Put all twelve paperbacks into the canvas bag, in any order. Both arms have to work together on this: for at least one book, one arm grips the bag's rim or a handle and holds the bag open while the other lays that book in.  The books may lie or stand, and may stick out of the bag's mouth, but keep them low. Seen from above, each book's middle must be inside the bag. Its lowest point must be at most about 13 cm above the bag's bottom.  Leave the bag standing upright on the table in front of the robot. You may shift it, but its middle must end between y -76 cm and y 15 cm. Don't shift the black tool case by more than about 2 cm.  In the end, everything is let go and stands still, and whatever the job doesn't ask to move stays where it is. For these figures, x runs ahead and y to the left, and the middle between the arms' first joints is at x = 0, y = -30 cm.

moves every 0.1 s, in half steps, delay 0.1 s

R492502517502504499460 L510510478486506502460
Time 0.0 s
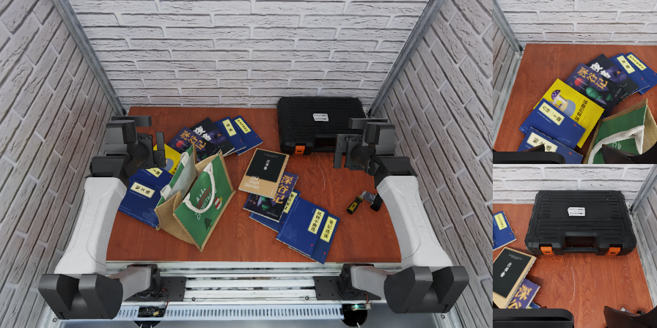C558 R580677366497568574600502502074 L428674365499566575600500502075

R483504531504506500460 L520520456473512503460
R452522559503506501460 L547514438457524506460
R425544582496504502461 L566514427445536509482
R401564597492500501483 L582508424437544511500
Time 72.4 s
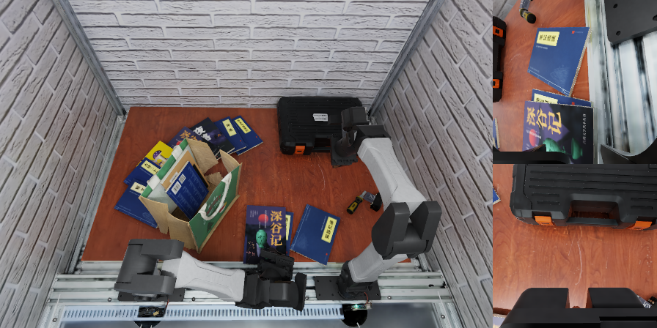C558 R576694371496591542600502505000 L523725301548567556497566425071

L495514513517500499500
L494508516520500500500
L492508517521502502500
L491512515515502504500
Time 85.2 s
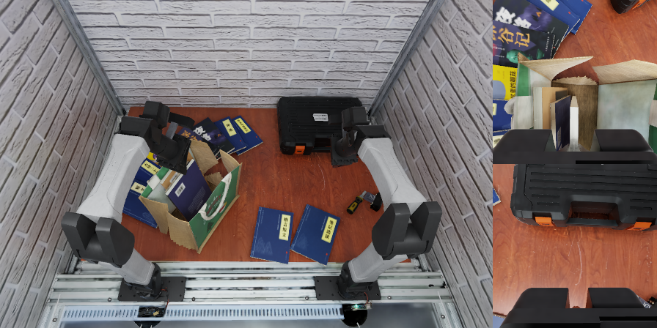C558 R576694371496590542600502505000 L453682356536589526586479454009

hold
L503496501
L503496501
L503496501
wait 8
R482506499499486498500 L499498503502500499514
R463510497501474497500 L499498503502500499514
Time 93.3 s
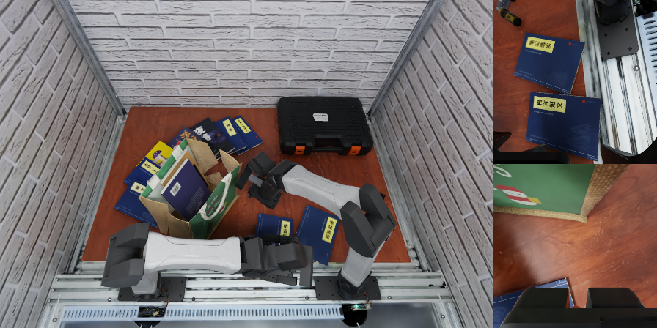C558 R520719345474596510543502590000 L523707300546585526490534406071

R495478509504500505500
R498486505
hold
hold
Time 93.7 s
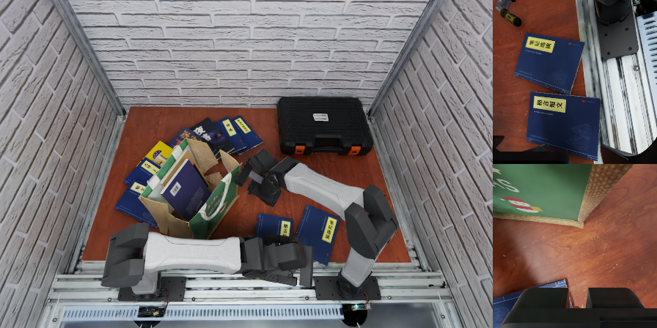C558 R520716346471595512543501590000 L523707300546585526490534406071

R501504497
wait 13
R516502497500516500500 L509506500500502496500
R531500497499528498500 L518508501500506491500
R569494489499550498500 L520530500500508491500
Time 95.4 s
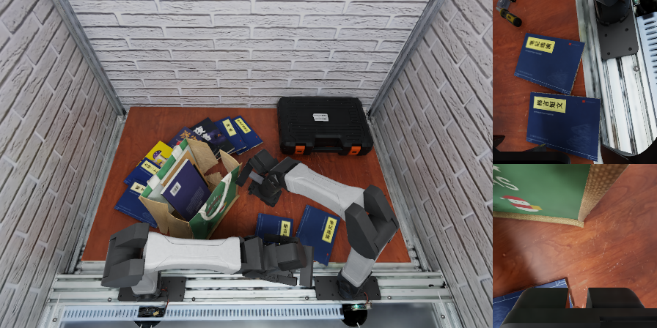C558 R521717344472595511546503589000 L525707300547584526490534406071

R598482489502568499500 L513554501501512493500
R626476483504582498500 L498576501500512500500
R633474480504588498500 L491586500500512504500
R637480474501590497500 L489574500501510506500
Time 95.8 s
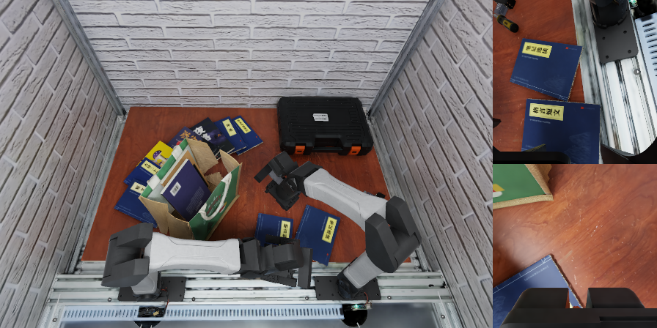C558 R539714341478595521574503567000 L525713300551583523487534407071

R639484469498590495500 L484568498500508511500
R638488467495588494500 L487554499500504511500
R637488463495586494500 L487544499500504509500
R637488463496584495500 L488536499500502509500
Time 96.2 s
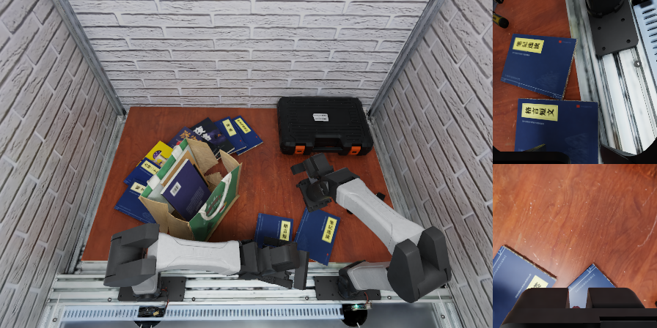C558 R563711337491595530597502522000 L525717300551583523485534407071

R636486461496584495500 L487534499500502509500
R631486464497580497500 L487534499500502509500
R623488467497576497500 L486534498500502509500
R594494471497558497500 L486532498500502509500
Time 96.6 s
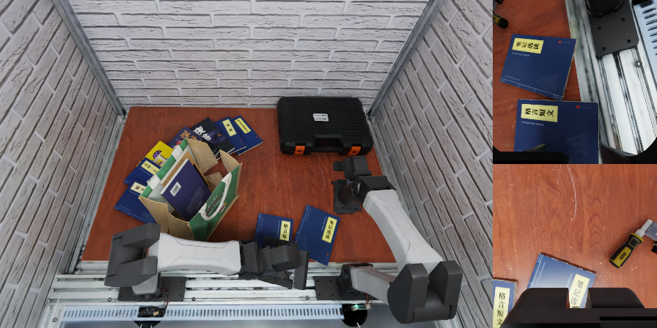C558 R584708333504595532598503479000 L524720300549584522484534407071

R567498479497542497500 L490522498501502506500
R533500485495522498500 L497508499
R515502489496512500500
R507502490497506499500 L504496500
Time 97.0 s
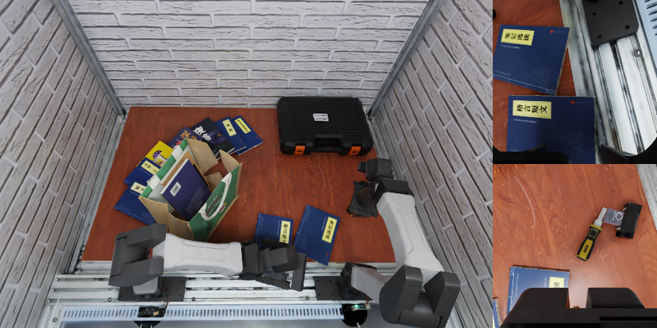C558 R589707332508595531595502468000 L523722300547585522483534407071

R506502493 L502498499
R504502494
R504502494
R504502494
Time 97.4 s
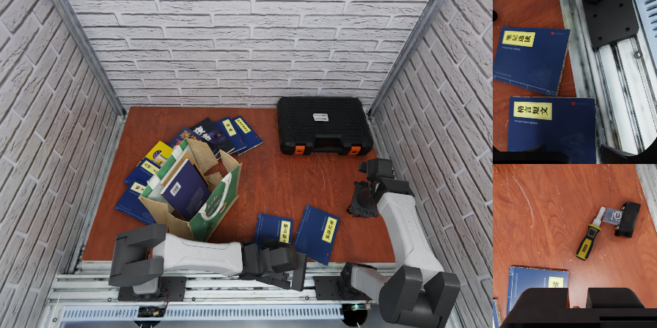C558 R589707332508595531595502467000 L523722300548585522483534407071

R504502494
R504502494
R503500497
hold
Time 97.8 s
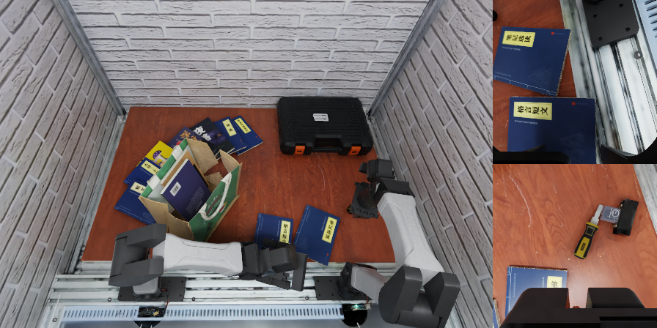C558 R590708331509595530594502466000 L523722300548585522483534407071

hold
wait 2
L503510501500502496500
L507522501499504494500
L505534502500504496500
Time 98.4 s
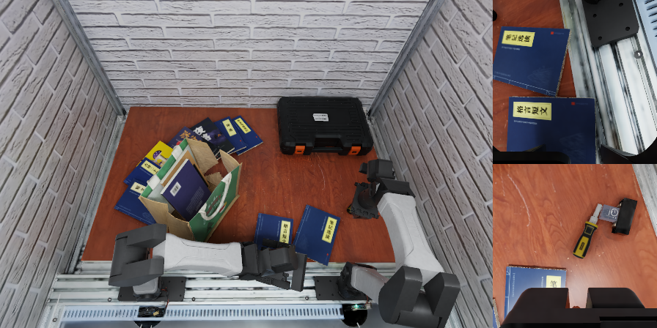C558 R590708331509595530594501466000 L522724300548585522482534408071

L510536502
L511534504
L507532506500500500500
L509520520507498497500
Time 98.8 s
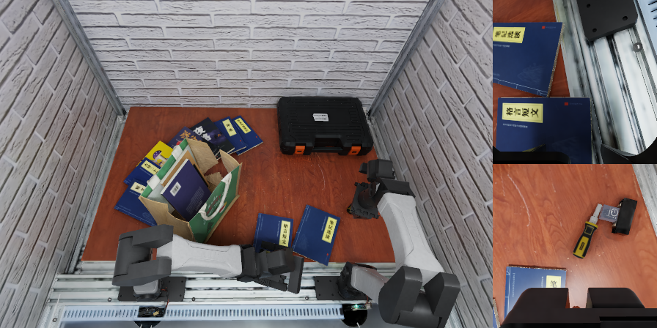C558 R590708331509595530594501466000 L522729300549585521481534408071

L516508537513494494500
L514496537538490487500
L508484538564488482500
L501486528562492486500
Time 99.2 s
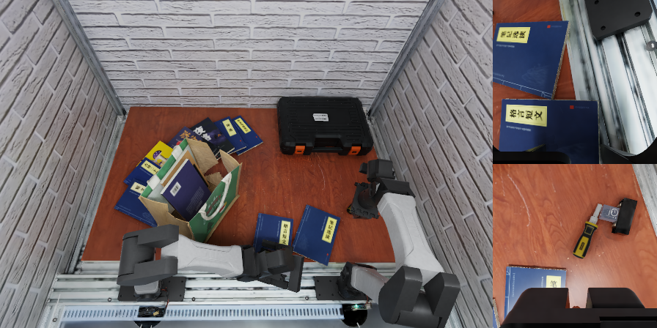C558 R590708331509595530594501466000 L523730303552580532484545412071

L505486517550496489500
L511484524537494490500
L507490525532494492500
L498496514523496498493
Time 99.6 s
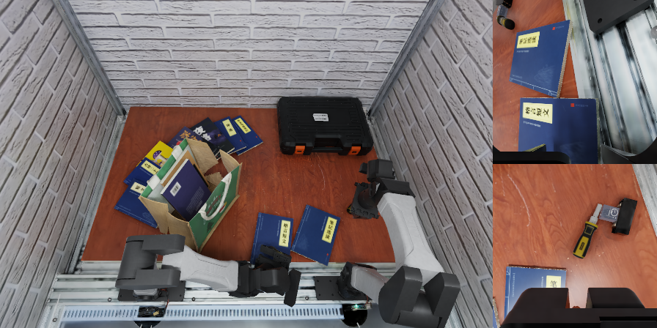C558 R590708331509595530594501466000 L523730304555570546486562423071

L493498503516496502493
L497490499512498501487
L502482499508498499492
L501484502506498499460
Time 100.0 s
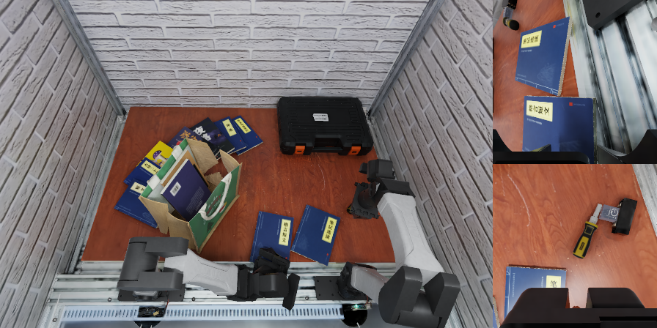C558 R590708331509595530594501466000 L523730303555568549484566426044

L500486504504496500460
L500486504504496500460
L503482512507494497479
L504482514507494497489
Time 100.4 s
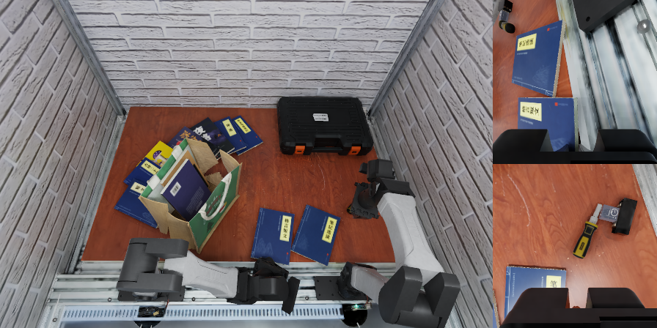C558 R590708331509595530594501466000 L522731302555569548482565426012

L503482512505494498489
L504482509505494498489
L502470514510494498490
L498458516516494497490
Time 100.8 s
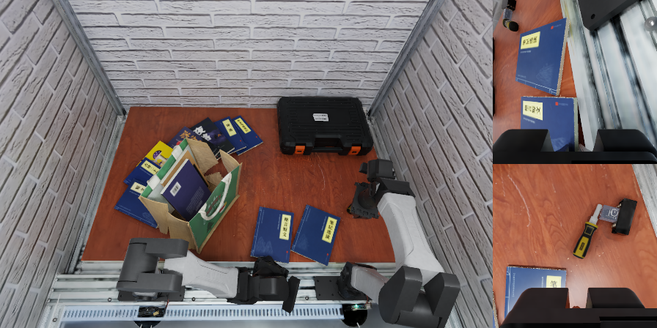C558 R590707331509595530594501466000 L522729303554567551484568428011

L497438517524496496490
L498420516532498494490
L501408513534500493491
L503404507534502493492
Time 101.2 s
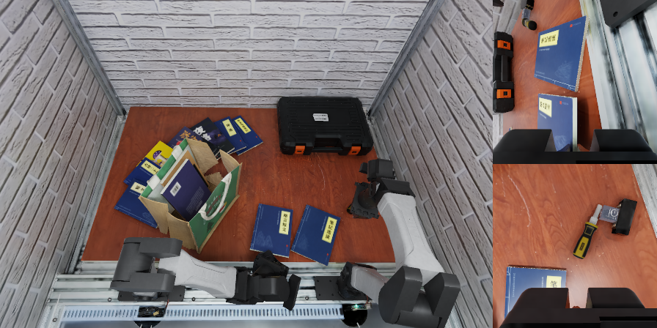C558 R590707331509595530594501466000 L522720306554559561487577437008

L508414503525502493493
L513424499520504491494
L510446498512504492494
L506466495507502497495
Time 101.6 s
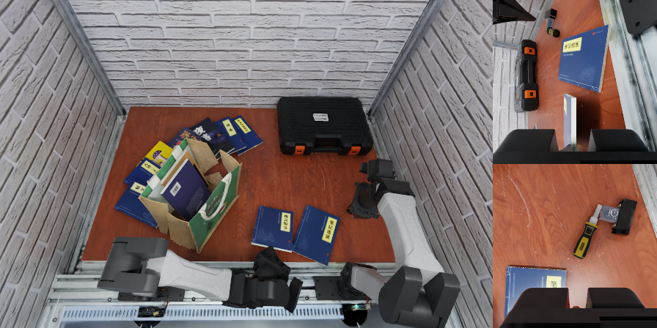C558 R590707331509595530594501466000 L522711307556551566489583445006

L506478495
L506484495
L506486495
L506486495
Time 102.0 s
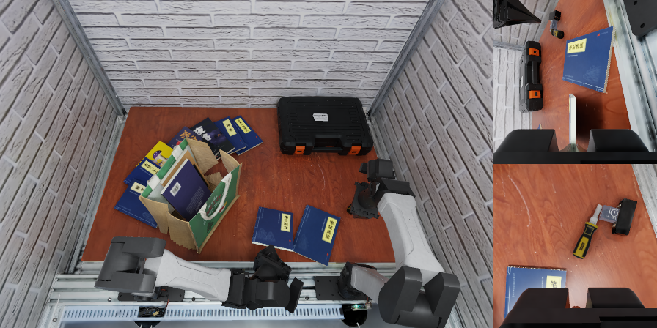C558 R590707331509595530594501466000 L522709307556550567489584446006

L506488495
L505490498
L504492498
L502496499
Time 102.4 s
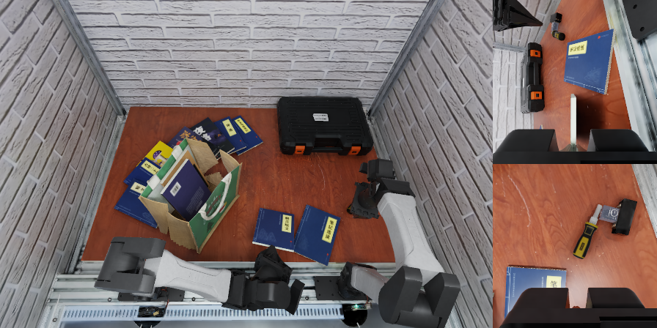C558 R590707331509595530594501466000 L523708306556549566489584447006

hold
hold
hold
L481492502495494498495
L460486505488488499495
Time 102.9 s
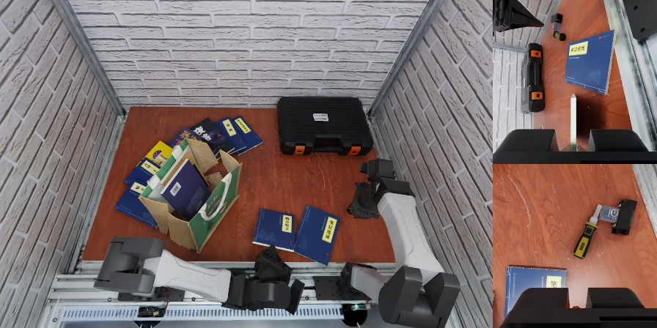C558 R590707331509595530594501466000 L523708306556549566489584447006

L438446512479478487495
L425414518472470477495
L418384521467464466495
L415374525463460462495
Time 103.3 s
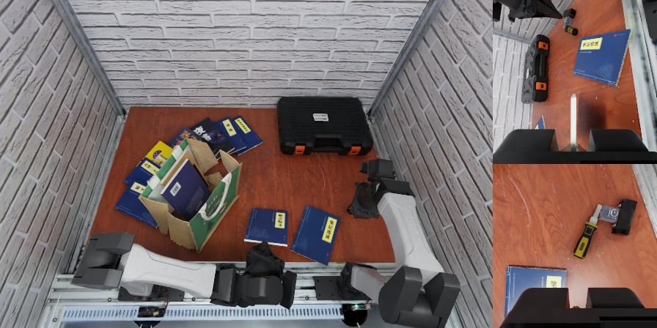C558 R590707331509595530594501466000 L513688309556547568511577437006

L411378522461460462495
L410388520459460466495
L411396518457462467495
L414398514456464465495
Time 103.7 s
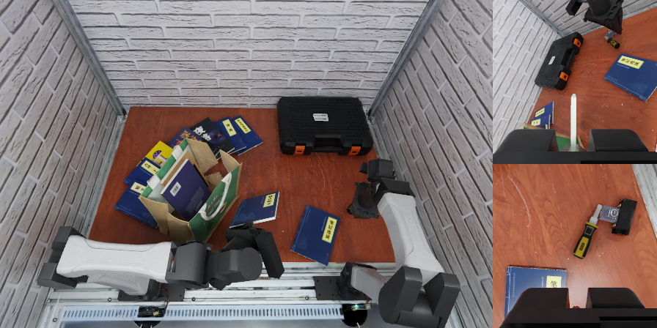C558 R590707331509595530594501466000 L501661314554544572544558431006

L419402510456466465495
L426402507456468465495
L437410506458472469495
L445418505458474470495
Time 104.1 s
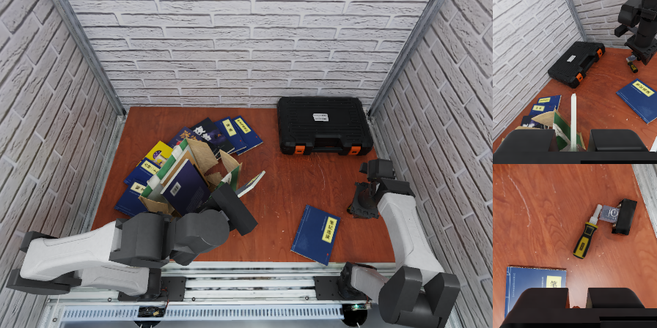C558 R590707331509595530594501466000 L489639317553541574567534434006

L462436504461480476495
L478450499462486480495
L481470502465494481495
L479480503467500480495
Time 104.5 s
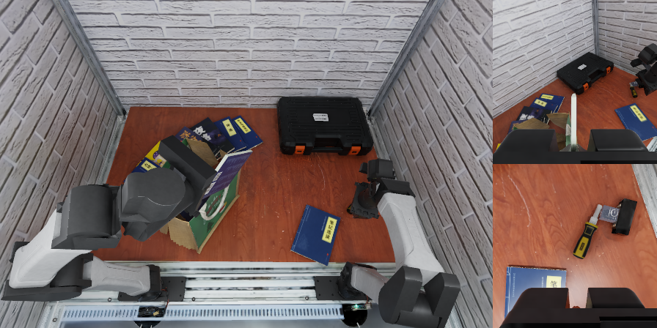C558 R590707331509595530594501466000 L480622320552540576579512440006

L468500508472504482495
L467508508477510482495
L468518508480512485495
L472520506483516486495
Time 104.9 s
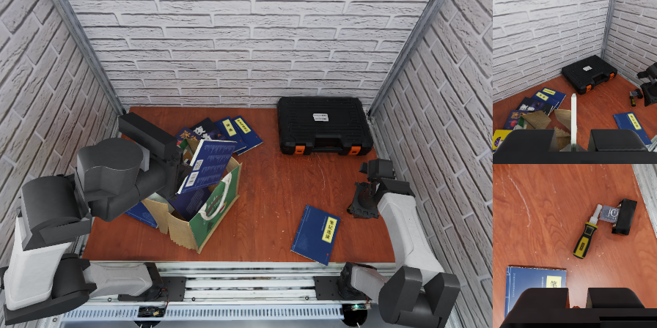C558 R590707331509595530594501466000 L467620324549542577585498447006

L484520507484518488495
L492520512484518489495
L497520517486516489495
L491522519485514491495
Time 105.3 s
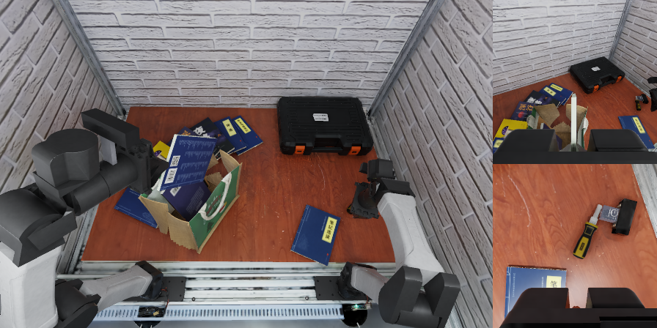C558 R590707331509595530594501466000 L456620328546542578588491453006

L491520519488508492495
L492516521490504493495
L507512516491508495495
L517512514491510495495
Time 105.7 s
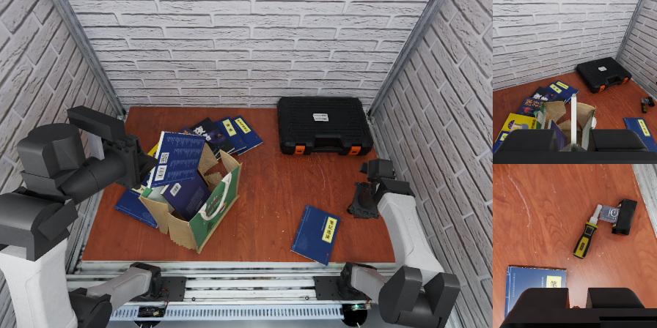C558 R590707331509595530594501466000 L451621329544542579589490456006

L521512513491510495495
L521510513493510494495
L519510513493508494495
L518510516493508494495
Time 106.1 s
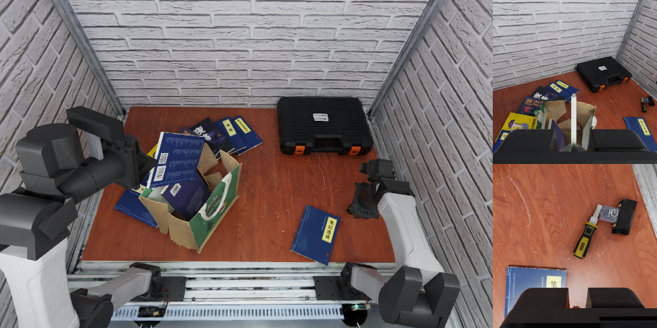C558 R590707331509595530594501466000 L452621329545543579589490455006

L516508512493506494495
L511506510496504495495
L509504509
L504500505
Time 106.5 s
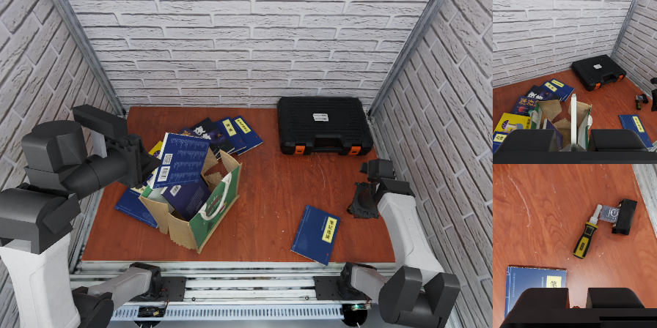C558 R590707331509595530594501466000 L454623330548545575587487453006

L501496506
L498490501
L500492500
L499494498
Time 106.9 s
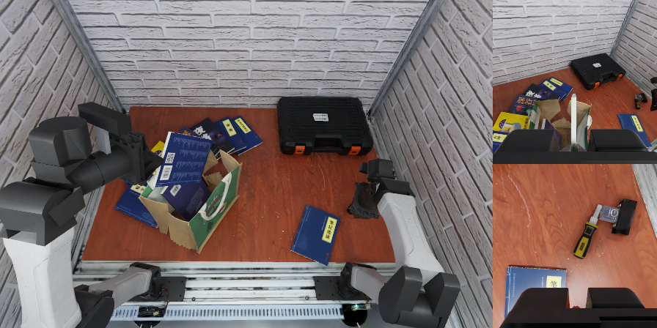C558 R590707331509595530594501466000 L454623331548545575587486453006

L498496496
L497498497
hold
hold
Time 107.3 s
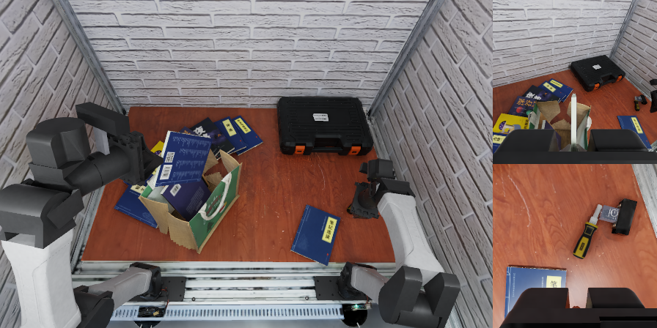C558 R590707331509595530594501466000 L454623331548544576587486453006

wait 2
L499518503493500503495
L499534507485502507495
L503562516474504511495
L506584524463506514495
L505584522463506514495
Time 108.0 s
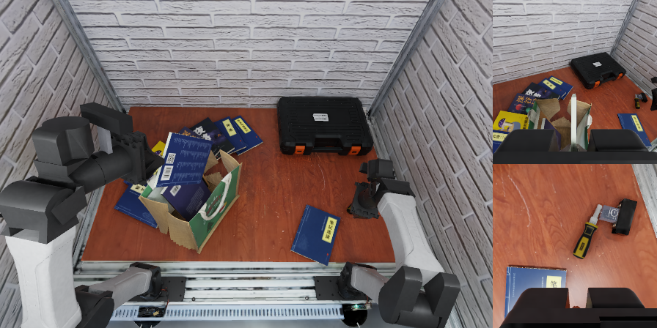C558 R590707331509595530594501466000 L454627332548549573587485453006

L505590522463506514495
L505596522463508514495
L505590517465508515495
L504588520467510515495
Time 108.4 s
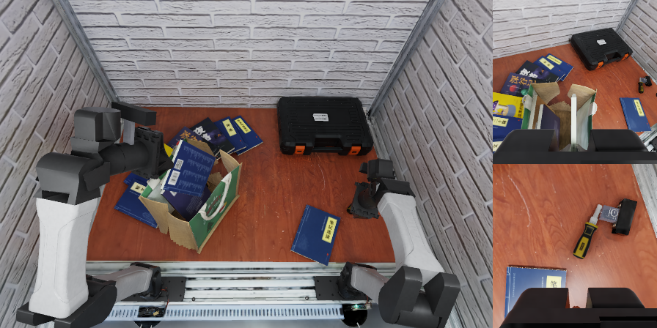C558 R590707331509595530594501466000 L456641338546565561587481455006

L505592522466510513495
L503594523468508512495
L504592524472508510495
L503588527476510511495
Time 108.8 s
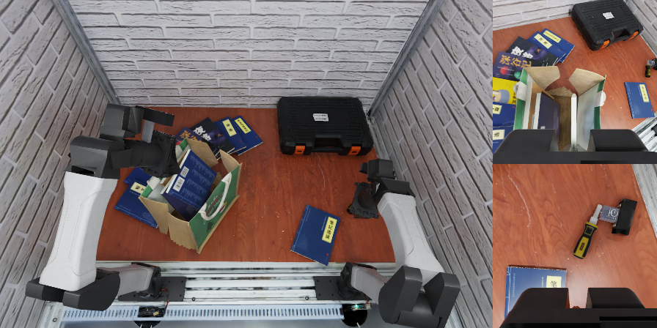C558 R590707331509595530594501466000 L457655342544577547587478456006

L503578527480510509495
L500580529482510508495
L499584531484508509495
L497570523486508508495
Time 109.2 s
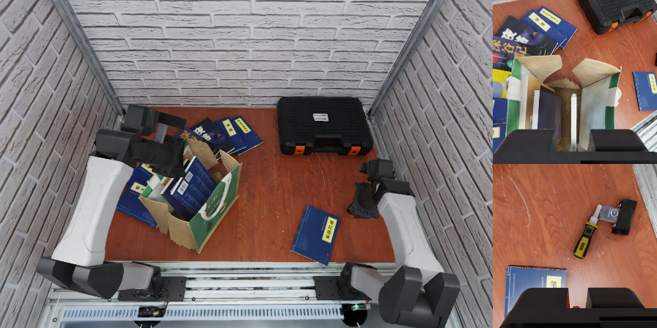C558 R590707331509595530594501466000 L457668346542583538586477455006

L495566522488506508495
L492560521490506507495
L488558518491504509495
L487556515490504507495
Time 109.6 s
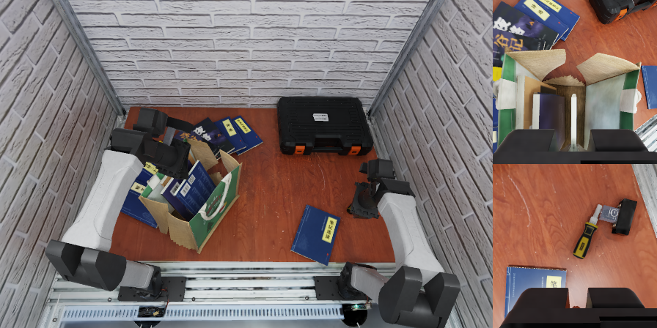C558 R590707331509595530594501466000 L457678350540586533586477454006

L487550510490504507495
L487542506492502506495
L490536502492502506495
L489534500492502506495
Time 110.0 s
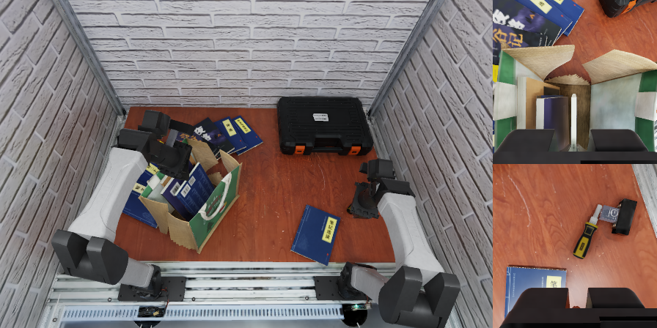C558 R590707331509595530594501466000 L456682351540586531586477454006

L490528498492502506495
L489530494490502507495
L488532492487502506495
L488534488485500507495
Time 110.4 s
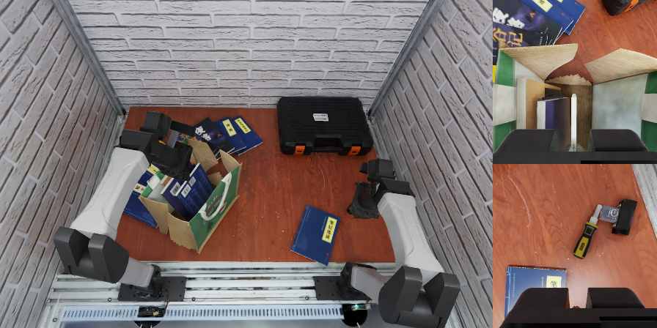C558 R590707331509595530594501466000 L456684352539587531586478454006

L489530490485500507495
L491524489489500505495
L491518489491502504495
L491516489491502504495
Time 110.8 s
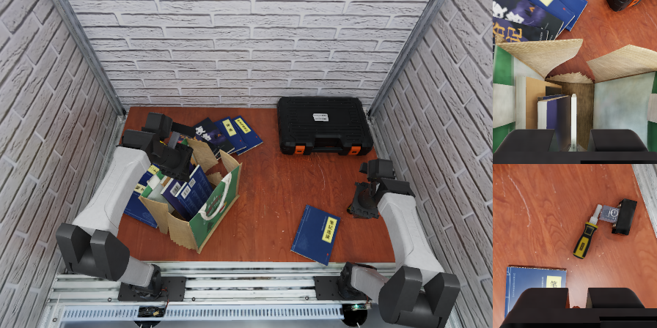C558 R590707331509595530594501466000 L455686352538588529586477454006

L491514489491502504495
L492514488491500504495
L492512488491500504495
L494512487491500504495
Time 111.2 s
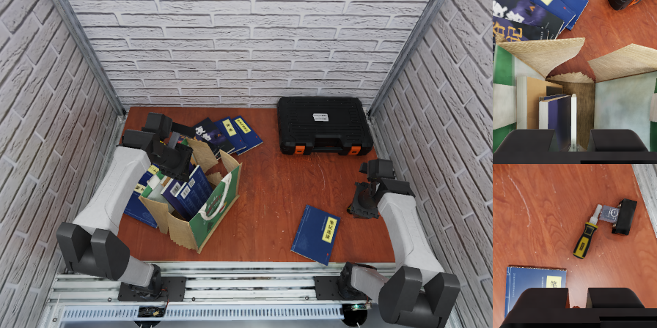C558 R590707331509595530594502466000 L455687352538588528586478454006

L495508489493500503495
L498504490
L499504492
L499504492
L497504493
L497504493
L499504492
L497504493
L498504495
L499504494
L499504494
L499502494
R502512514504500498500 L499504494496500500514
R503522527510500498500 L499502494497500499513
